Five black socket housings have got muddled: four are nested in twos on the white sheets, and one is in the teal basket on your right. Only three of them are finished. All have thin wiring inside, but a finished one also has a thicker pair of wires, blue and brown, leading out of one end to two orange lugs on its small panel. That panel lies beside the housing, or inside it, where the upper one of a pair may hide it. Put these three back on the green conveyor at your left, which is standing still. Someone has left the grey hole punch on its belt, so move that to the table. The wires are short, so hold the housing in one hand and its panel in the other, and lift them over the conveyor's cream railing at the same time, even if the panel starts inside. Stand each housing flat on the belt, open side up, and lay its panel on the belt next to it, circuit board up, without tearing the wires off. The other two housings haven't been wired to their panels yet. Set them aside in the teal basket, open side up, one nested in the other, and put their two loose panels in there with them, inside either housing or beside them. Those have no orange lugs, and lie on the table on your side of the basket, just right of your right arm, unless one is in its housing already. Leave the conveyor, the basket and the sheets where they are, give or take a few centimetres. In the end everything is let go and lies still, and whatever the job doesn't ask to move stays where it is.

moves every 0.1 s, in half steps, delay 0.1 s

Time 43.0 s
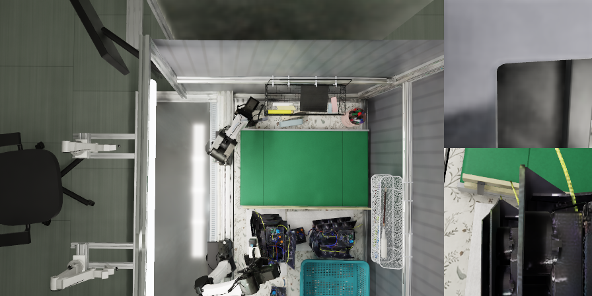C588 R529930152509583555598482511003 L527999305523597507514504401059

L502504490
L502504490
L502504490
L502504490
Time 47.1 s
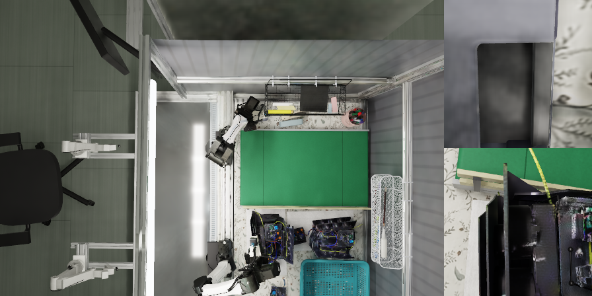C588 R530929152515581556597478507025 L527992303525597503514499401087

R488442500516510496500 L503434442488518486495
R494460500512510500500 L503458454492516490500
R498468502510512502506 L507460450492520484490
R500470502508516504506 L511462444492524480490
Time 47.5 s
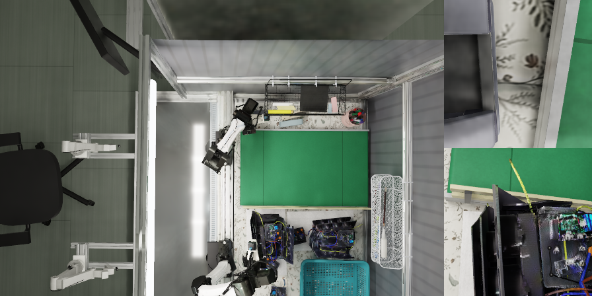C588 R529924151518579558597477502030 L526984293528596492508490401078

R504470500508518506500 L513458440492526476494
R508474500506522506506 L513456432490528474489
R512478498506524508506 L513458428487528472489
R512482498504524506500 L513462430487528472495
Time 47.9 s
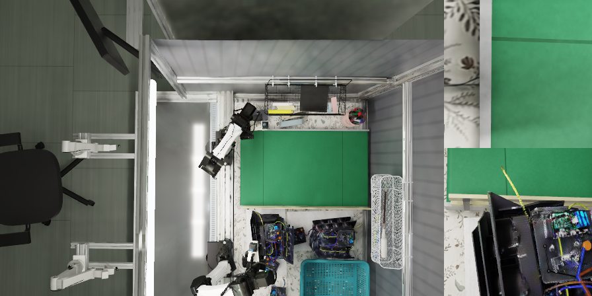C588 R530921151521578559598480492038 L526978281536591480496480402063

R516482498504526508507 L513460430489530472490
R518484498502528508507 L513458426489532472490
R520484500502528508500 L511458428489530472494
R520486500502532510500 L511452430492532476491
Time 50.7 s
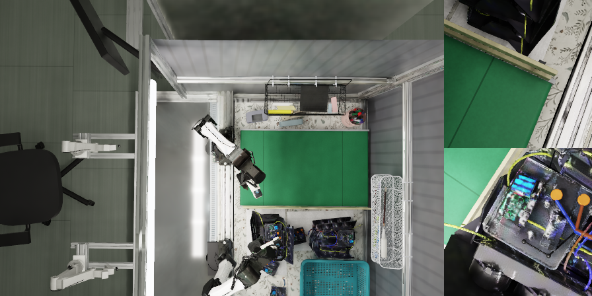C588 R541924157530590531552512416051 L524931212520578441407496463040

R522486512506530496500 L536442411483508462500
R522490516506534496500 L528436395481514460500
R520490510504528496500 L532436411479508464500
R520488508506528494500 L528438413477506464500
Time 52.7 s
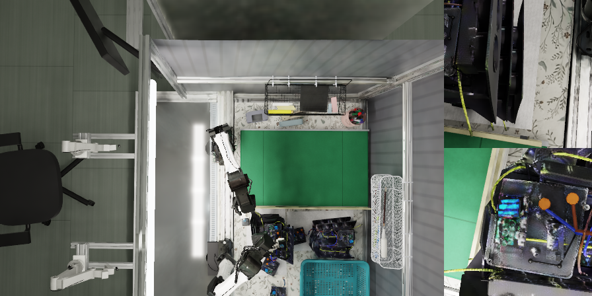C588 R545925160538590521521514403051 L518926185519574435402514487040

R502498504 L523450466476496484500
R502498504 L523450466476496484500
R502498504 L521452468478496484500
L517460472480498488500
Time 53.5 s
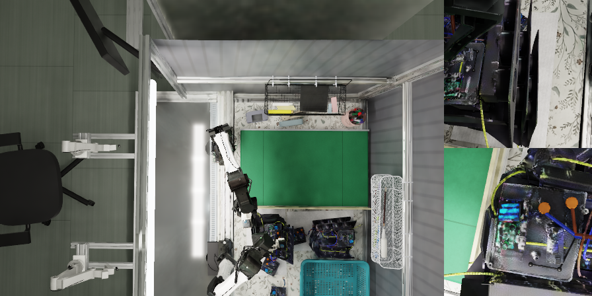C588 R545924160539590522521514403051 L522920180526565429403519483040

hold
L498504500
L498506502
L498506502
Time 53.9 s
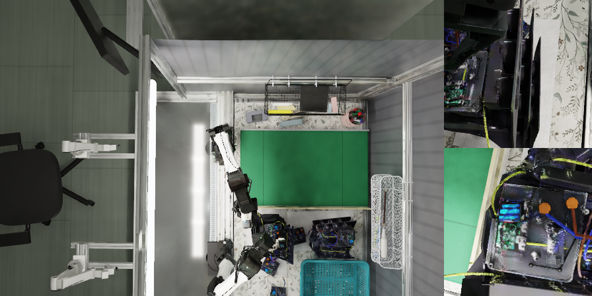C588 R545924160539590522521514403051 L522919180526564428403520483040

L498506502
L498506502
L498506502
L500506502
L500506502
L500504502
R516516512494502506500 L500504502
R532530523488506510500 L500504502
R545552531482508514500 L500504502
R545560527480510514500 L500504502
R540554519482510512500 L500504502
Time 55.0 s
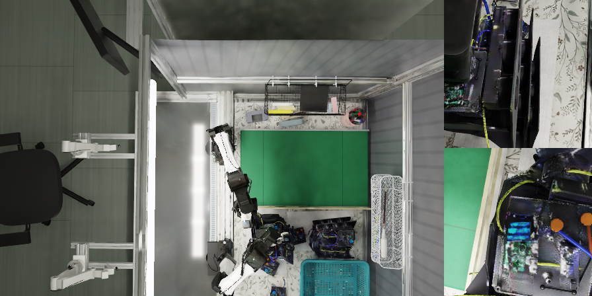C588 R551932166532594513518508402051 L522919180526564428403520483040

R526528510490508506500 L500504502
R518526500494506502500
R508526494
R506534492
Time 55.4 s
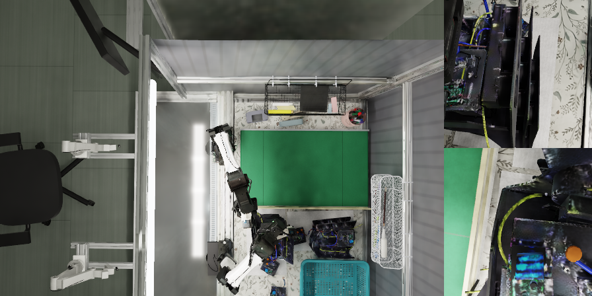C588 R554937168530595509516505401051 L522919180526565428403520483040

R504532490
R504522488498504498500
R502516488
R500514486
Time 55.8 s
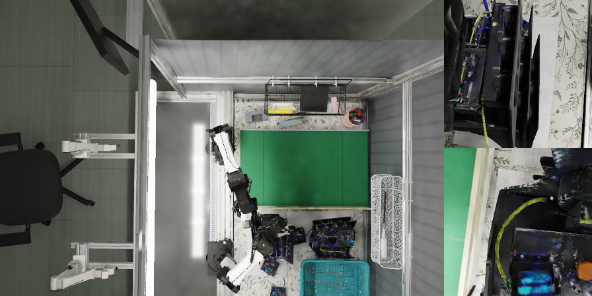C588 R555943169528596508516503401051 L521920180526565428403520483040

R498512484
R498512484498502500500
R498514484
R498510484
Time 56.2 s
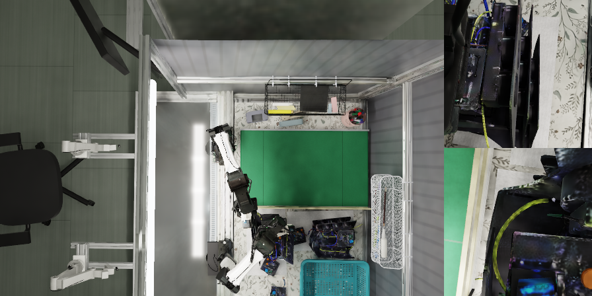C588 R555945169528596507515503401051 L521920180526565428403520483040

R498506484
R498502486
R496500486
R496500486
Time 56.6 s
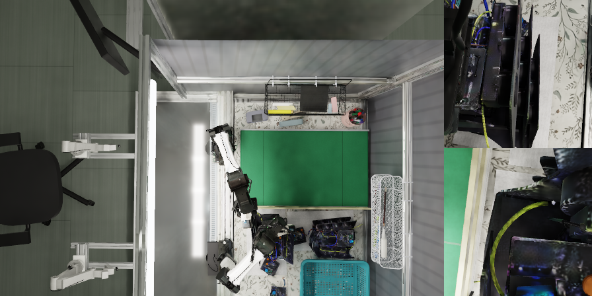C588 R555946169529596507515503401051 L521920180526565428403520483040

R494502484
R496502486
R496500490
R498500494
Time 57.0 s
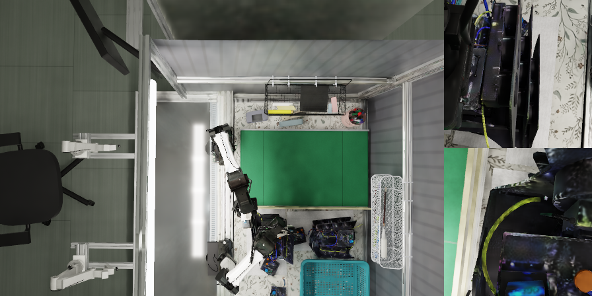C588 R555945167529596507515503401051 L521920180526565428403520483040

R498502496
R498502496
hold
hold
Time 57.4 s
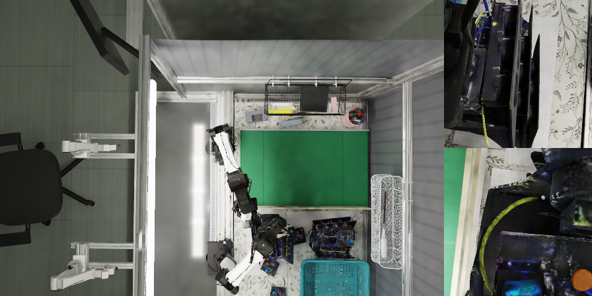C588 R555946167529596507514503401051 L521920180526565428403520483040

hold
R498506498
R500512500
R500516500
R504514504
R504514504500500500460
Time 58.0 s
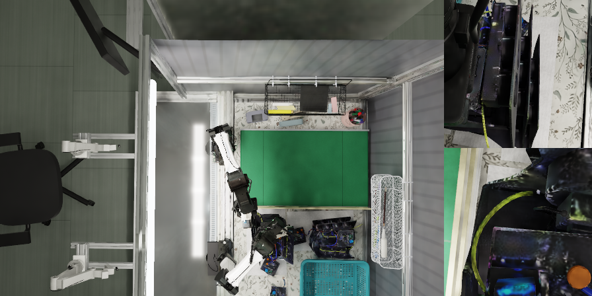C588 R554947166530595507514503401042 L521920180526565428403520483040

R504514504498500500460
R502514508500500502467
R500516506498500504474
R498516504498500504474
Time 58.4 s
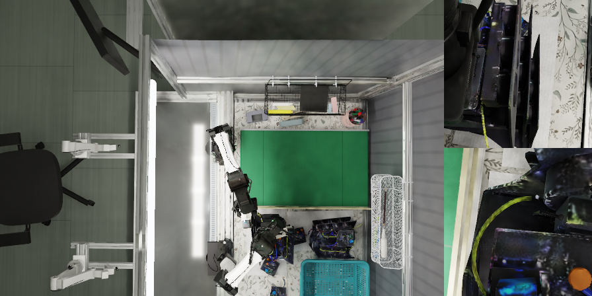C588 R555946166531595507514503401026 L521920180526565428403520483040

R498516504498500504474
R498516504
R498516504
R500500506
R500486506
R504456506500498502490
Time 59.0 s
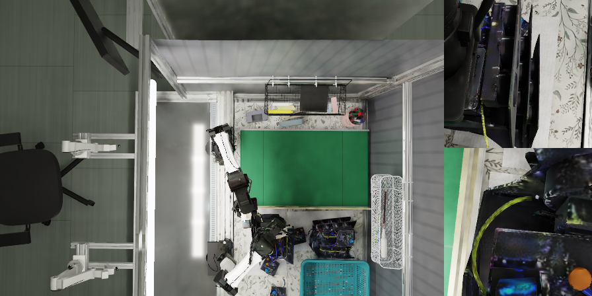C588 R555946166530595506514502401026 L521920180526565428403520483040

R508428504
R526414490506496494490
R537422473506492494490
R539444463502490498490
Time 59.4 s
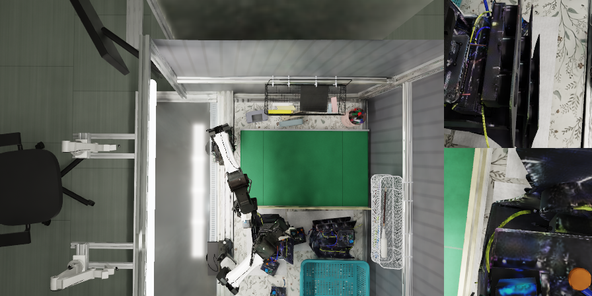C588 R560934163534594509513504401026 L521920180526565428403520483040

R543458461500484498490
R547464459500480496490
R547466461502480494490
R533472451506478492490
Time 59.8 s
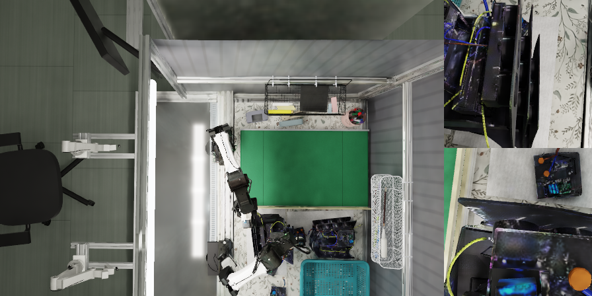C588 R567929155535593508516503401026 L521920180526565428403520483040

R519478446510474492490
R507482452510476490490
R491482460514476488490
R481488470518476486490
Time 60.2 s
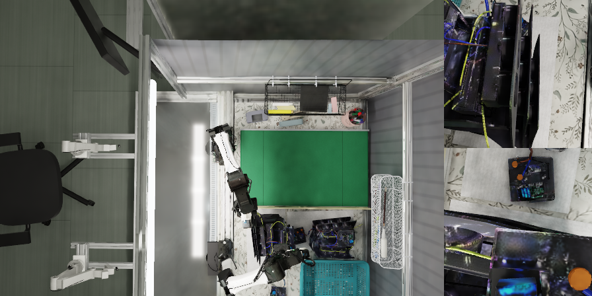C588 R568930143534593510521503402026 L521920180526565428403520483040

R486490488516478488490 L508500474506500502500
R498484504512484488490 L515500450512500504500
R512478522512486488490 L521500426516498504500
R514482522510490490490 L521500422516498504500
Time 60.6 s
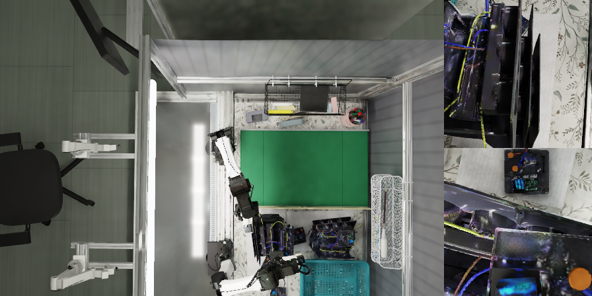C588 R565930139535593515526506404026 L524921172524570432403519484040

R512484520508492492490 L517500432516498504500
R510484518508494492490 L517502436516498504500
R510486514508496494490 L517510436518498504500
R508486512506496494490 L513512444518498504500
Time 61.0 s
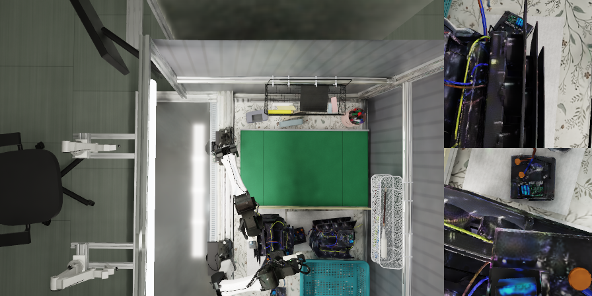C588 R566930141536592518529508405026 L529923157523575439403519486040

R506488508504498496490 L513530448520498506500
R504490504 L511542456520496506500
R502494502 L509546462520496506500
L504548478518498506500
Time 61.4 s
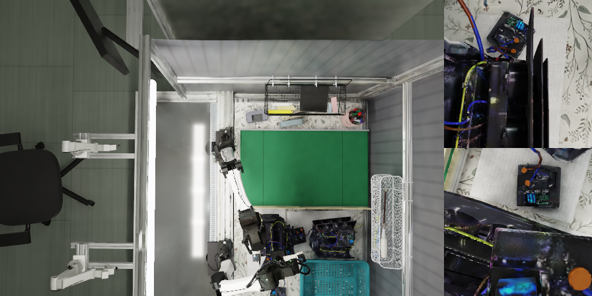C588 R566928142538590520530509405026 L531928148522580445402518487040

L500542492514498504500
L498536504512498504500
L498530504508498502500
L500528502506498502500
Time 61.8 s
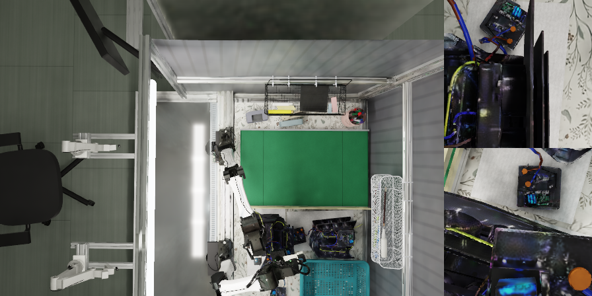C588 R566928142538590520530509405026 L531935147520585451402516488040

L500524500
L500510498500498500500
L502502496
L502498498498498498500
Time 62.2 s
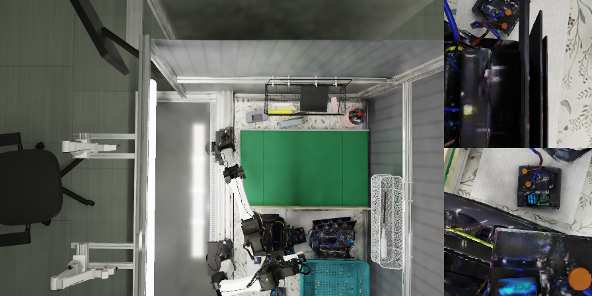C588 R566928142537591520530509405026 L531940148519587454402516489040

L500500500
L500494500
L500494500
L500484500
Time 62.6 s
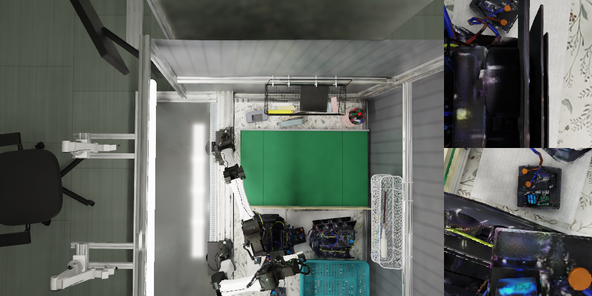C588 R566928142537591520530509405026 L532942148519587455402515489040

L500482500
L500482502
L498482502
L498482502
L498484502
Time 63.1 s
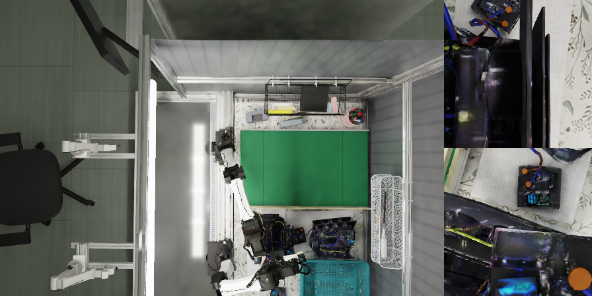C588 R566928142537591520530509405026 L532942147520587455402516488040

L498488502
L498492500
hold
hold
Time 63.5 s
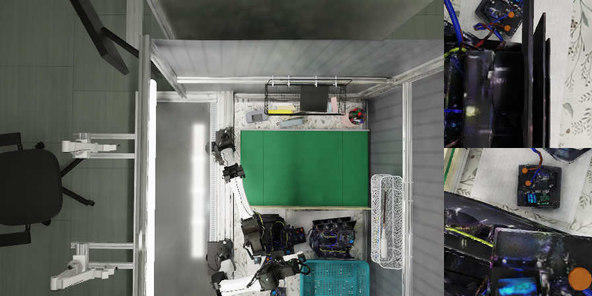C588 R566928142537591520530509405026 L532940148520586453402516488040

hold
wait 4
L500502500502500502461
L500502500502500502461
L500504500502500502484
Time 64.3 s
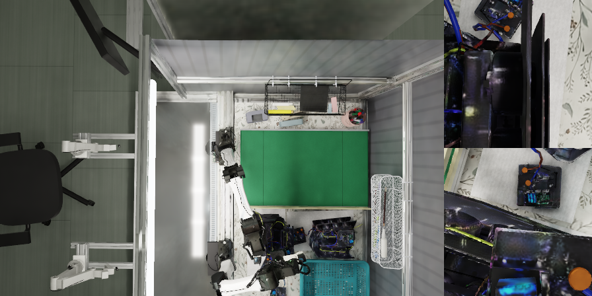C588 R566928142537591520530509405026 L531939148520586453402516488003

L504504500
L504504500
L504504500
L502504500
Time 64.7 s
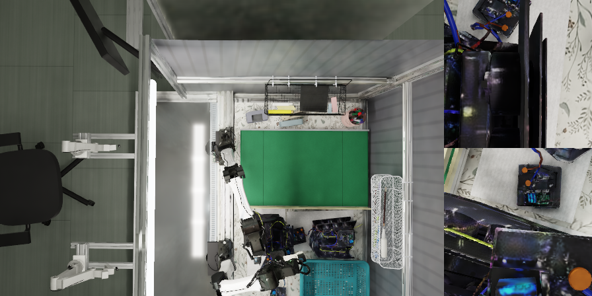C588 R566928142537591520530509405026 L531939148519586453402515487003

L502504500
R500492500 L502492498500502498498
R500484500 L502480498498502498498
R500474500500500496490 L502464498496502496498
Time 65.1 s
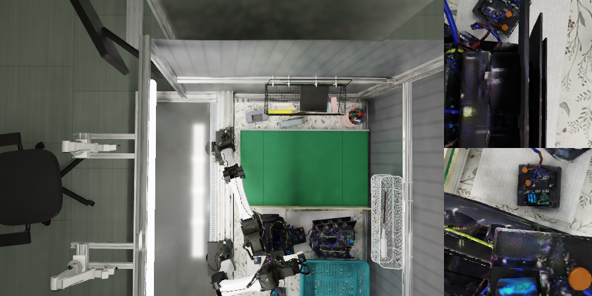C588 R566927142537591520530509405026 L531939147519587454402515487003

R498468498 L502448498492502496498
R496470498 L500440500488502494498
R496476496500500498490 L500434500486502494498
R496490496 L500444500486502494498
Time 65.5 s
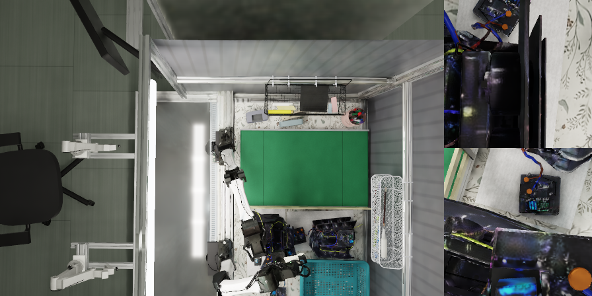C588 R567921142540589521530509405026 L531935148519587454402515488003

R494500496 L502456496488502494498
R496500496 L502470494488502494498
L502472492490502494498
L504470490488500494498
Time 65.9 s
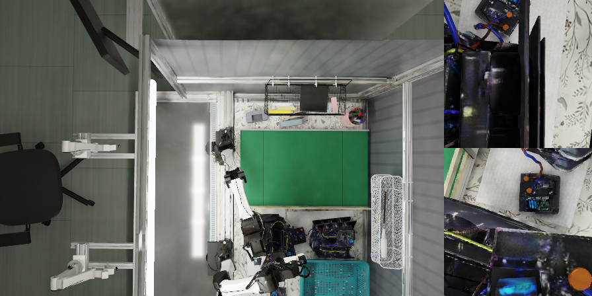C588 R566921142539590521530509405026 L531934149519587455402515488003

L506468490486500494498
L506470490488500494498
L506472490488500494498
L504472492488500494498
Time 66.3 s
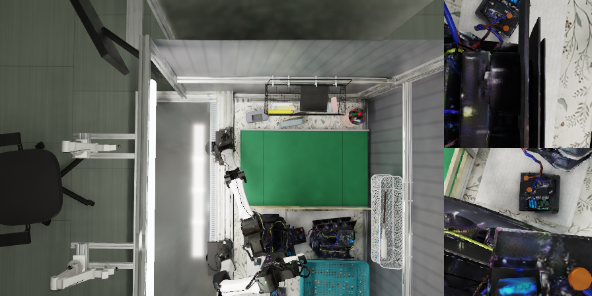C588 R566921142539590521530509405026 L531933148519586453402515488003

L504476494490500496498
L502480498492500496498
L500484504
L498488506
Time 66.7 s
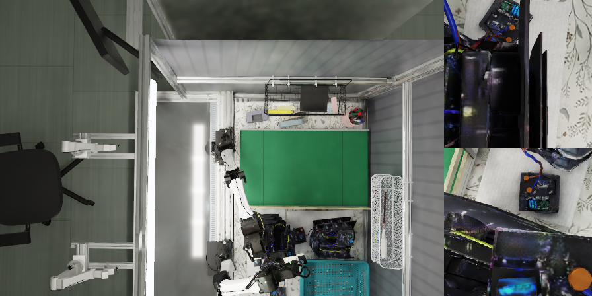C588 R566921142539590521530509405026 L531931146520584450402516488003

L500494506
hold
L502508500
L502510500
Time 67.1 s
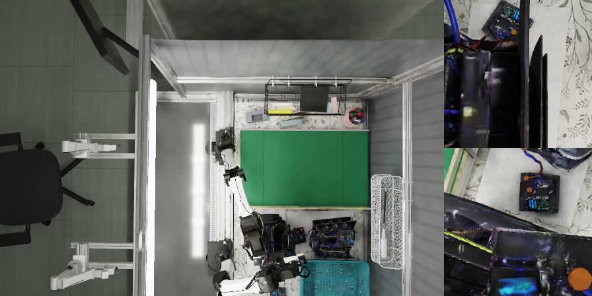C588 R566921142539590521530509405026 L531929147521583449402517487003

L502508500
L502506498
L500502500
hold
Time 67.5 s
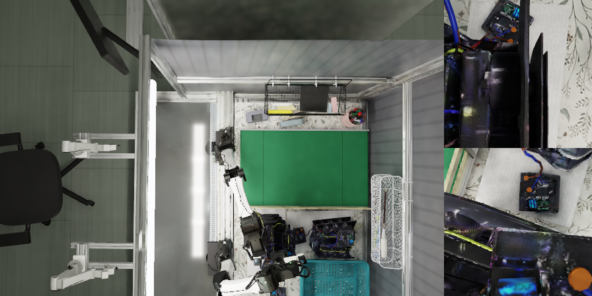C588 R566921142539590521530509405026 L531930147521584449402517487003

hold
R482494478504488498490 L502492524502504502498
R465488455506476494490 L505482550502508504498
R443482443510464488490 L503476576502512504498
R427482453510452482490 L502466596502514506498
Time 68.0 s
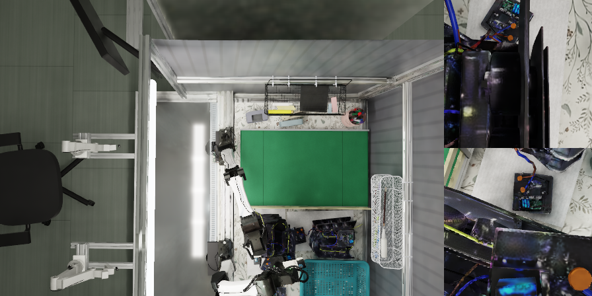C588 R563919134542588523534508406026 L532930152519585451402517490003

R444492485510454488490 L497468570498514506498
R458504509508452488490 L499478564498516506498
R470514523506450490490 L505498566502518508498
R474518522506456490490 L507512564506516510498
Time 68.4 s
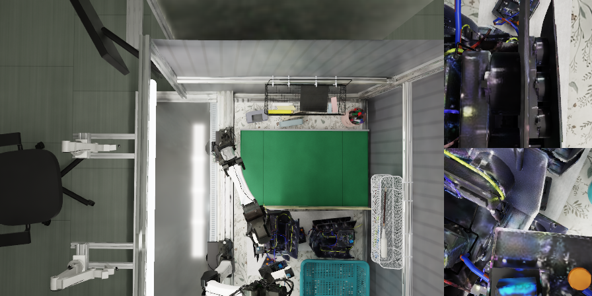C588 R554917130544584533551507414026 L534924164517584448402517494003

R487518534504460490490 L523508566504514508498
R495524546504462492490 L527506567502516506498
R505532554502464494490 L533508573502516508498
R509528544502472496490 L519508556502516508498
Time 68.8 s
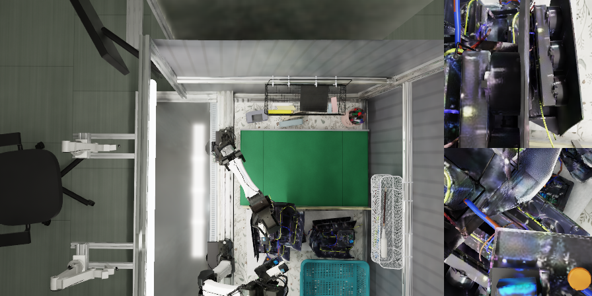C588 R550920135539583540565505425026 L542924175516584448402517497003

R513530550500478496490 L521510554500516506498
R513534560498480498490 L521514556500516508498
R511546574496478502490 L529516561498516508498
R515538552498488502490 L521508546496514508498
